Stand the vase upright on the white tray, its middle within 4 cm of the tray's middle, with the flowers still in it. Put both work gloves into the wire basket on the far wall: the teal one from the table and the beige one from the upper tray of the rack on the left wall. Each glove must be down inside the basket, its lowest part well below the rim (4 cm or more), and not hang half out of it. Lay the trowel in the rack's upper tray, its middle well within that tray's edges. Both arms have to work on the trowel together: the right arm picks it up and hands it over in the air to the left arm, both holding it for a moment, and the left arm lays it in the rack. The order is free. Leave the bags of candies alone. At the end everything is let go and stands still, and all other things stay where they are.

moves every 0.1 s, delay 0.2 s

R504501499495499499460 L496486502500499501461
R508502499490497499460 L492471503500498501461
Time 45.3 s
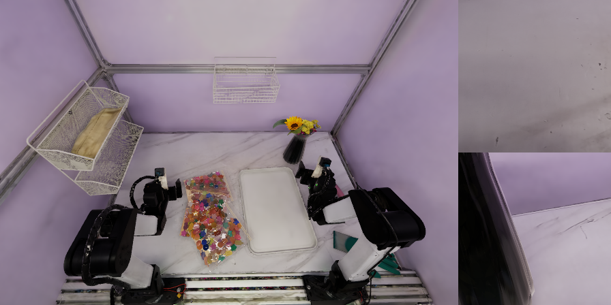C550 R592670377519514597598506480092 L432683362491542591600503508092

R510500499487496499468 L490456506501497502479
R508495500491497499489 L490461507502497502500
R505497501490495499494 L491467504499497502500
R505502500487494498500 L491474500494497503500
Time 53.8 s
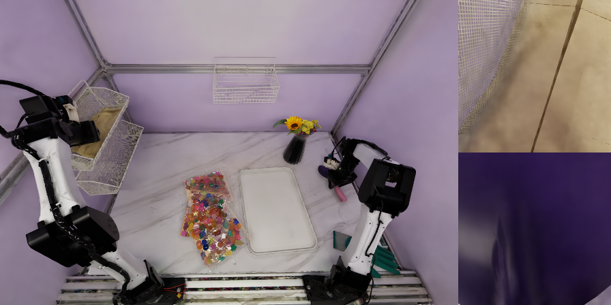C550 R624698363503599489598499521042 L378618369476568569594500533054

R498503498 L502513495495499497500
R497503498 L502513495495499497500
R497503498 L502513495495499497500
R497503498 L502513495495499497500
R497503498 L502513495495499497500
R497503498 L502513495495499497500
R497503498 L502513495495499497500
R497503498 L502513495495499497500
R497503498499500501460 L502513495495499497460
R497503498499500501460 L502513495495499497460
R498503498499500501480 L500515495494499497463
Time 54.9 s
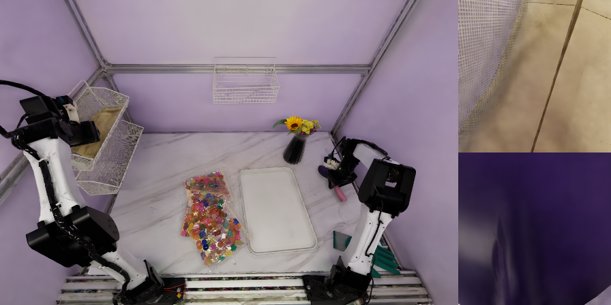C550 R624698363503599489598499521020 L378618369476568570594499533038

R498503498499500501480 L499514495494499497464
R498503498499500501480 L499514495494499497464
R496486496 L500501496496499498490
R494469495 L502487497499499499490
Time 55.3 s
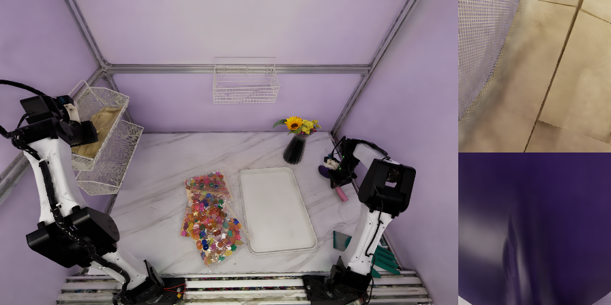C550 R624698363503599489598499521021 L379618369476568569594500533037

R488452491502501504490 L504474497502499500490
R483436489505501505490 L505462499506500502490
R473424488513502509490 L510449501512501504490
R478434493514502507490 L507451505514501505490
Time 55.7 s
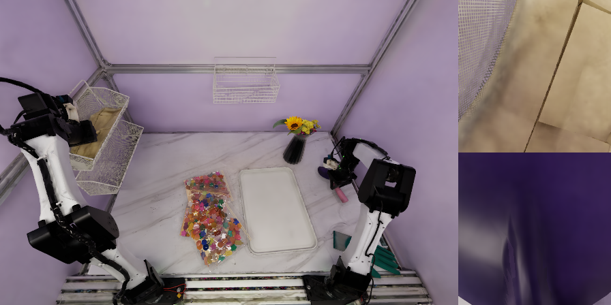C550 R621692360499599487598504520021 L379617366477573564594499534037

R470436489516503510490 L511438507520502507490
R460444487517503514490 L518425508526504509490
R466459489513503512490 L515425509527504509475
R459453492517503514490 L518414506532505512490
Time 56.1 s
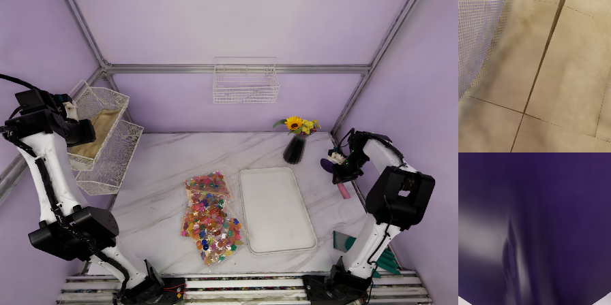C550 R612677355490599499598510518021 L382614366478573565594499533011

R472462500514502510490 L515419506530505511491
R481471501511502507490 L513426508528505510492
R472465502514502510490 L520420511531507512492
R477470501512502508490 L519426512529507511492
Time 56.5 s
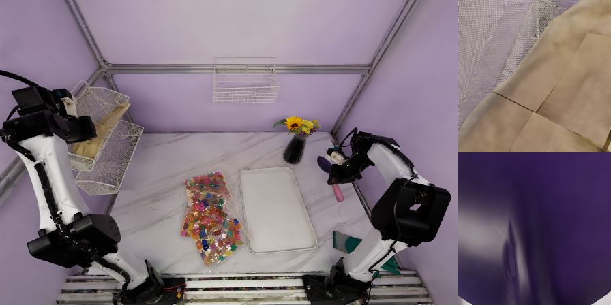C550 R604671353481598507597518516021 L384608365476567570595500532009

R481471502511501506490 L518428511528506510492
R491473506510501503490 L512428509527505510492
R477468502513502508490 L519421508530507512492
R478469501513501507490 L519424508529507511492
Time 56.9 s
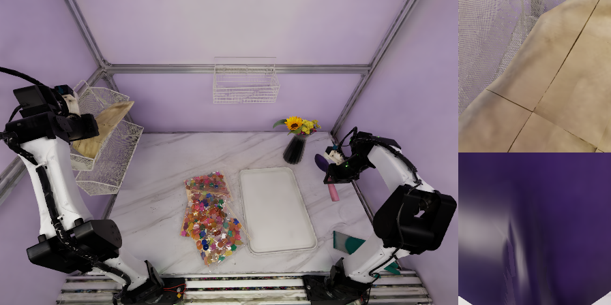C550 R599668352476596511596523516021 L387606366477563574596501530009

R482470502512501506490 L518424507528507511492
R491473505510500503490 L513427506527506510492
R483473505511501506490 L518426507528508512492
R484475505511501506490 L518429507527507511492
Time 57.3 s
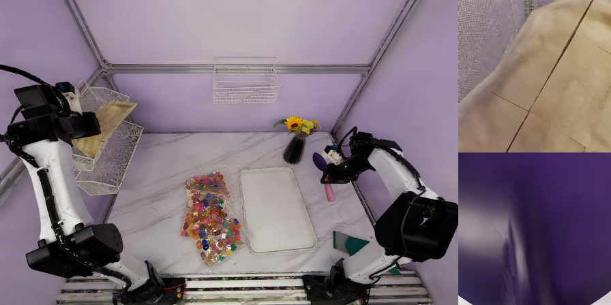C550 R594665351471594515595527515021 L390603367477559577596501527009

R486475504511500505490 L517428506527507511492
R493476505510500503490 L513429505526506511492
R484472505512501506490 L518426505527508513492
R485473505511501505490 L517428504526507512492
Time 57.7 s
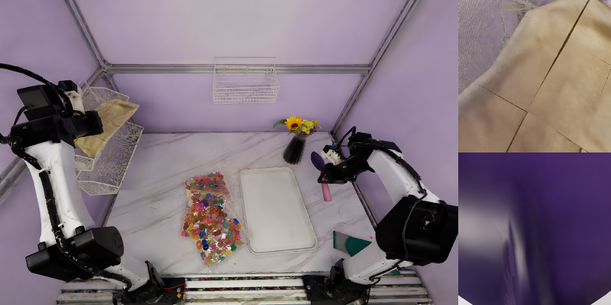C550 R591664351467593517594530515021 L392602367478557579597502525009

R487473504511500504490 L516429504526507511492
R483470505513500506490 L518425503528507512492
R487474505511500505490 L516428503527507512492
R489475505510500504490 L515428503526506511492
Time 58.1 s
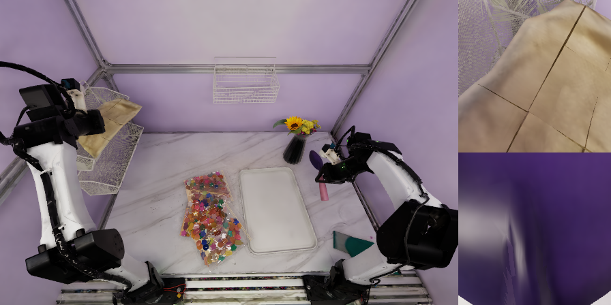C550 R588662351464591520593533515021 L394601368479555581597504522009

R494476506510500503490 L511428502526505510492
R494477506510500503490 L511429501526505510492
R486473507512500505490 L516426502527507512492
R487474506511500505490 L516426501527507512492
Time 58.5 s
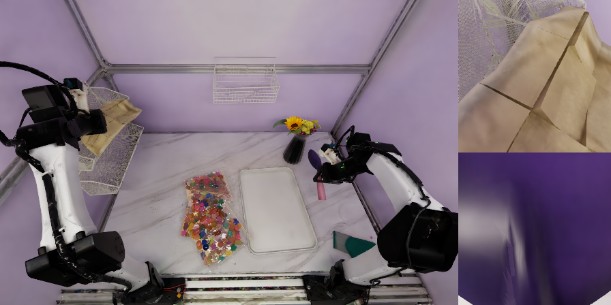C550 R585661350462590522592536514021 L395600369480553582598505521009

R489474506511500504490 L516426501526506511492
R495476506510500502490 L512428500526505510492
R491475506511500504490 L515427500526506511492
R491476506510499503490 L514427500526506511492
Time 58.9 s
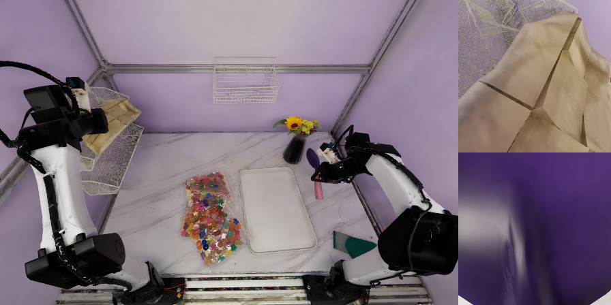C550 R583660351460588524591538514021 L397599369481551584598506519009

R492476505510499503490 L514428500526506510492
R489474506511499504490 L515427500527506511492
R491475506511499504490 L514428499526506510492
R492475505511499503490 L513428499526505510492
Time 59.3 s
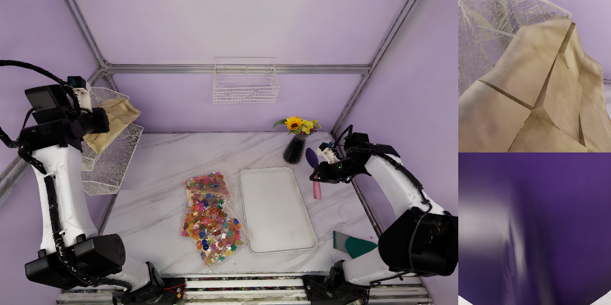C550 R581659351458587525591540515021 L398599370481550585598508517009

R495476505510499502490 L511428499526505510492
R497478505509499501490 L511428498525505509492
R493476505510499503490 L514428499526505510492
R493476505510499503490 L514428498526505510492
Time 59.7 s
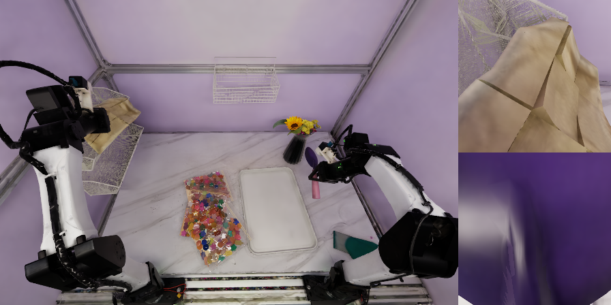C550 R580659351457586526590541515021 L398598370481549585598508516009

R491477506510499503490 L514430499525505510492
R490480505509500504490 L512437500523505509492
R489482505508500504490 L511443503521505509492
R489482504508500504490 L511445503521505509492
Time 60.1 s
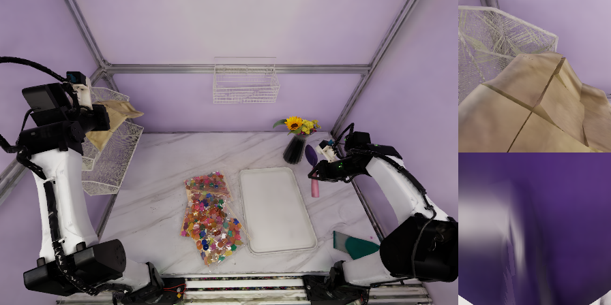C550 R578656352455584530589542517021 L401592369483543589598510514009

R489481505508500504490 L511445503521505509492
R491482505508500504490 L510445502521504509492
R494484505507500503490 L508445501521504508492
R496485504507500502490 L507446500521503508492
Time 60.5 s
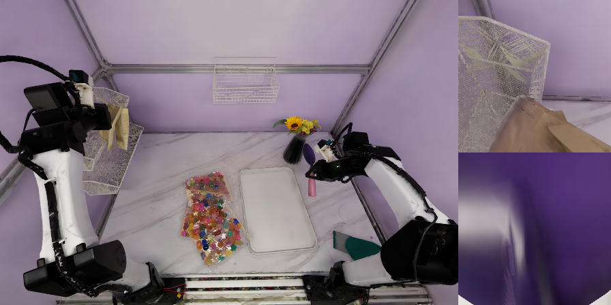C550 R575655352453582531588544517021 L403592370484542589599512512009

R497485504507499502490 L505446499520503507492
R498486503506499501490 L505446499520503507492
R498485503506499501490 L505446499520503507492
R499487503506499501490 L505448499519502507492
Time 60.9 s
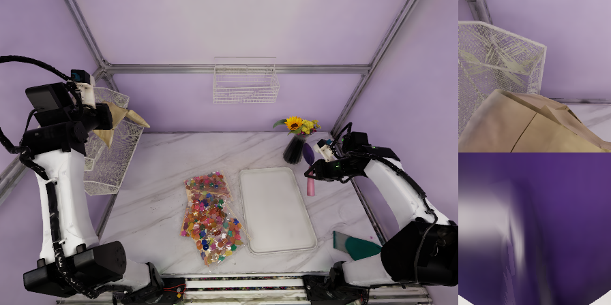C550 R575655352452581532588545517021 L403592370485541590599512511009

R499489504505499500490 L503454500517501506492
R500493504503500500490 L501464502514501505492
R501496503 L499477505510500503492
R501497503 L498488506506500502492
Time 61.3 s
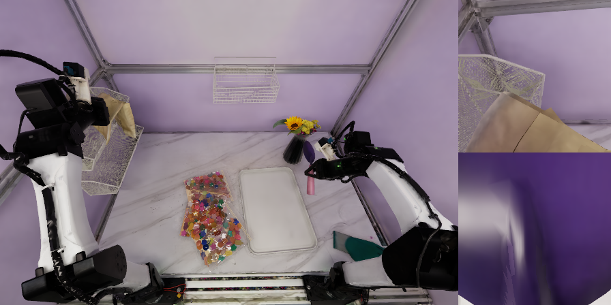C550 R574652352451580535587545519021 L405580369485528595598516511009

R500498502 L498495505503500501492
L498500504
L499503503
L499505503
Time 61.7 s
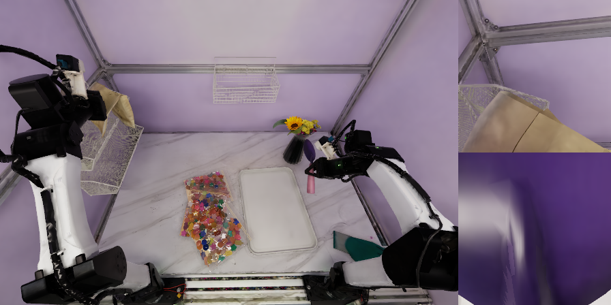C550 R574651353451579536587545520021 L405577370484523596598517512009

L499505502
L499506502
L499506502
L499506502
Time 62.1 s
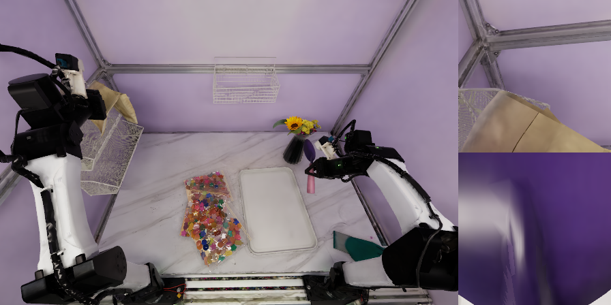C550 R574651353451579536587545520021 L405577370484522596598517512009

L499506502
L499505502
L499505501
L500504501
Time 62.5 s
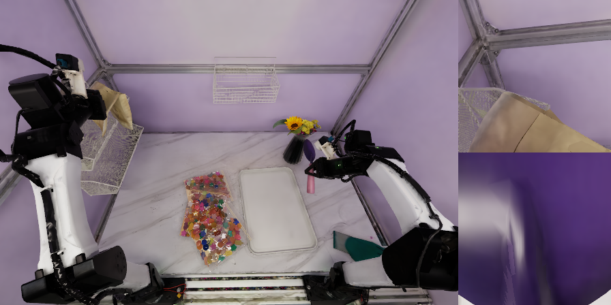C550 R574651353451579536587545520021 L404578370484523596598517512009

L500502500
L500502500
L500502500
hold
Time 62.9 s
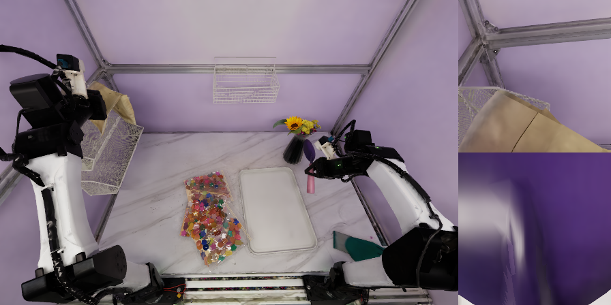C550 R574651353451579536587545520021 L404578370484523596598517512009

hold
hold
hold
hold
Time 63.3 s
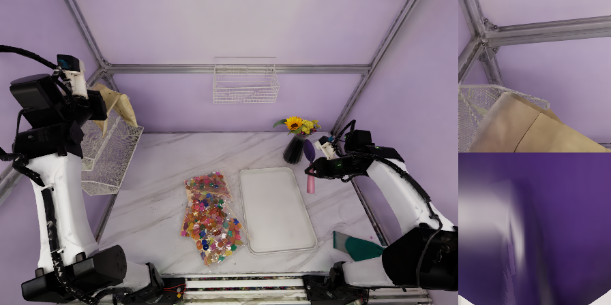C550 R574651353451579536587545520021 L404578370485524596598517512009

hold
hold
hold
hold
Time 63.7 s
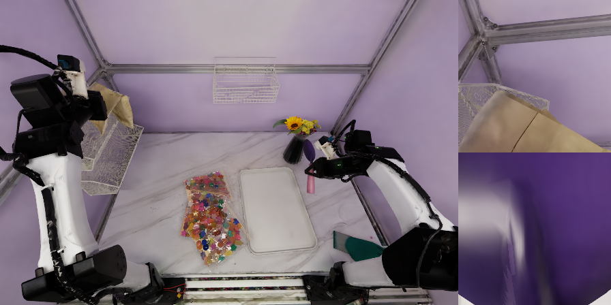C550 R574651353451579536587545520021 L404578370485524596598517512009

hold
hold
hold
hold
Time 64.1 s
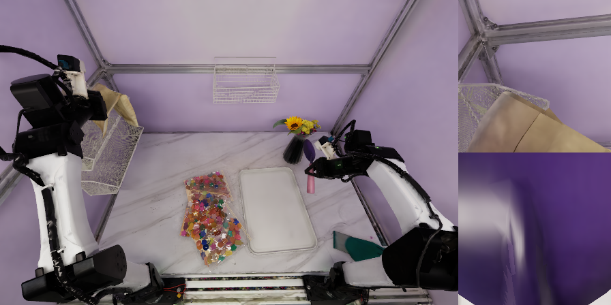C550 R574651353451579536587545520021 L404578370485524596598517512009

hold
hold
hold
hold
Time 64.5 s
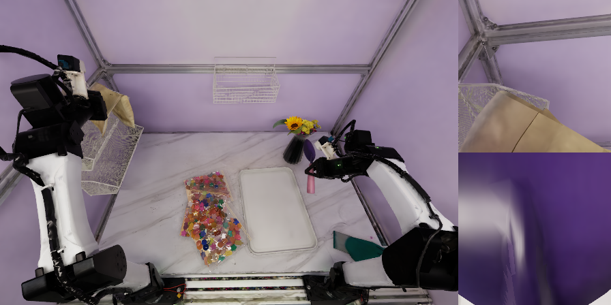C550 R574651353451579536587545520021 L404578370485524596598517512009

hold
hold
hold
hold
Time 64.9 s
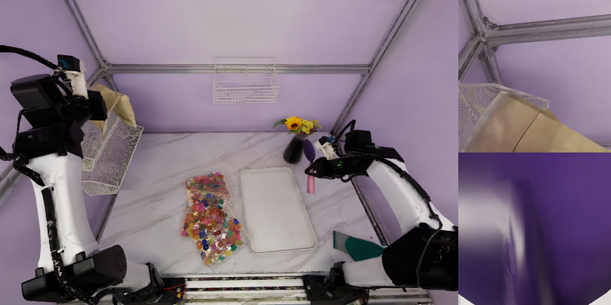C550 R574651353451579536587545520021 L404578370485524596598517512009

hold
hold
hold
hold
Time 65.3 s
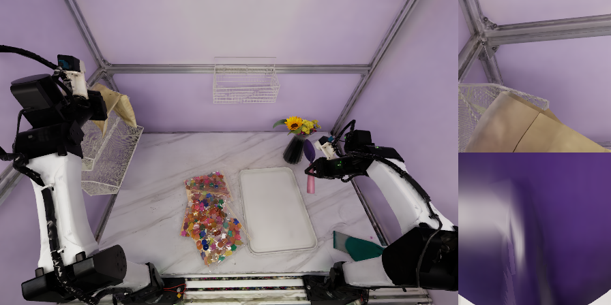C550 R574651353451579536587545520021 L404578370485524596598517512009

hold
hold
hold
hold
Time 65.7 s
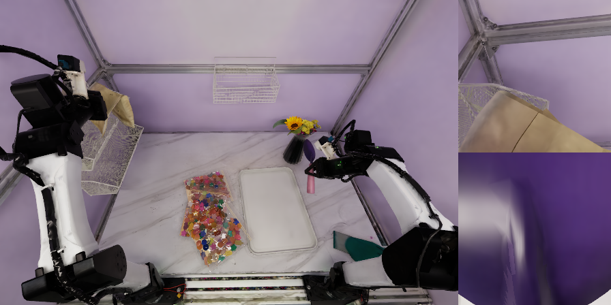C550 R574651353451579536587545520021 L404578370485524596598517512009

hold
hold
hold
hold
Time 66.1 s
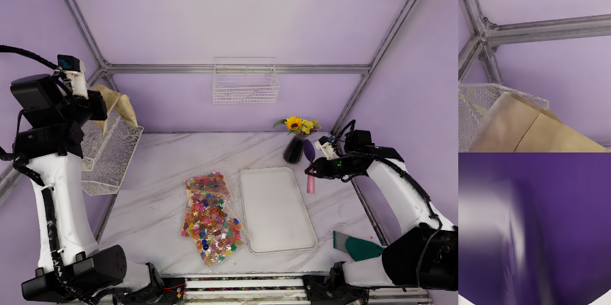C550 R574651353451579536587545520021 L404578370485524596598517512009

hold
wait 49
R487494504503500505490 L506499506501502505492
R473488509506500510490 L512497512502504510492
R464484511508499514490 L515496516503506513492
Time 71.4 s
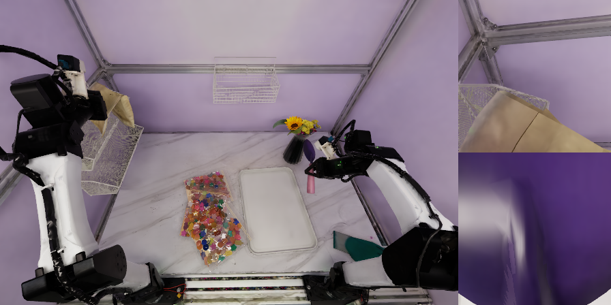C550 R574651353451579536587545519021 L405578371485524596598517511009

R459482514509499517490 L515497518503506515492
R460479516510500518490 L513498519503506516492
R459475519511501518490 L515499520504506517492
R459474522511500519490 L516499519504506517492
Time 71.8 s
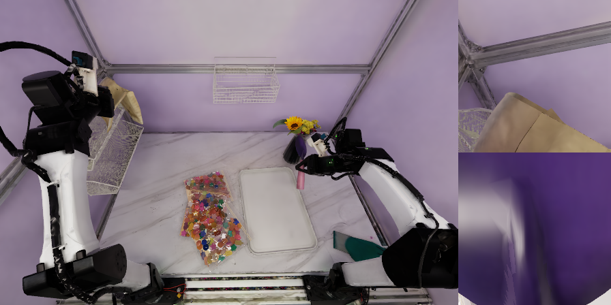C550 R562649358442571540581554523021 L411576375490519598596529504009

R460474525512500519490 L516500518504505517492
R461475527511500519490 L516499518504505517492
R471483522508500515490 L510501514503503513492
R471487523507500514490 L511502514503503513492
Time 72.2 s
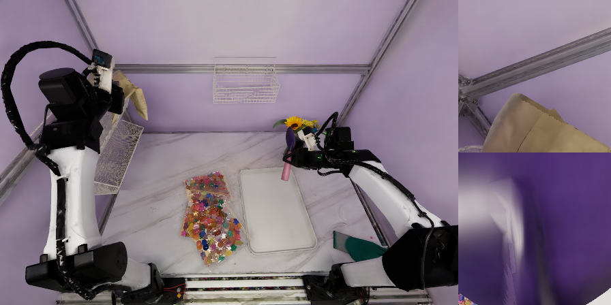C550 R550642364432556547572563529021 L418574380495513599590543499009

R470488525507500515490 L513502514504503513492
R465486528508500517490 L518502516505504515492
R473489522507500514490 L513504513503503512492
R473488522508500515490 L513503513504503513492
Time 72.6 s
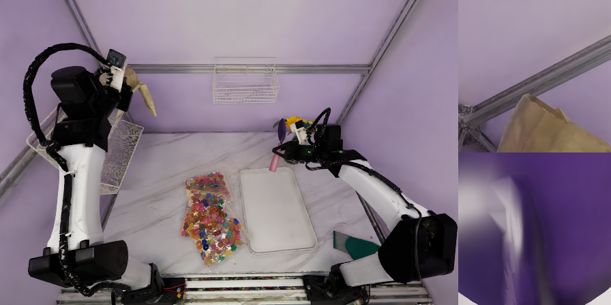C550 R540639372425544549563571532021 L423573384499508600584554496009

R472485524508501516490 L515502514505503514492
R466485528509501518490 L520502515505503515492
R476489520507500513490 L528501517507504518492
R488488513506501509490 L532501518508505521492
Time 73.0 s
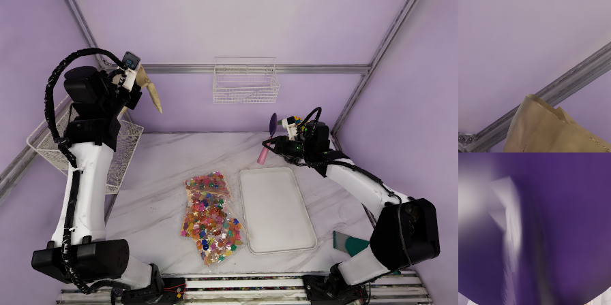C550 R529638379419531551552578535021 L430572388504502600575566495009

R499485507506502505490 L536500517510505523492
R502485504506501504490 L537499517511504524492
R502490503505501502490 L538499514513503524492
R502491502505501502490 L539498513514503524492
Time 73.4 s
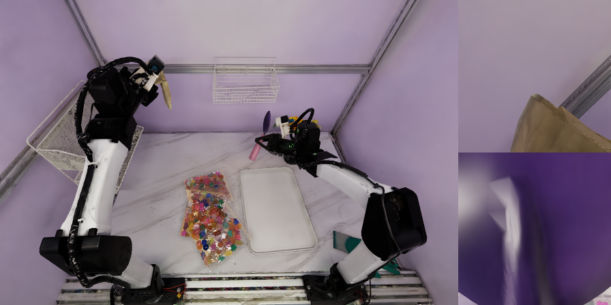C550 R527637381418526552548580536021 L442571392512496599561579496009

R502494502504501501490 L540498510514502524492
R502497501 L540497508515501523492
R502500500 L526498505511500517492
R502502499 L526499504512499516492
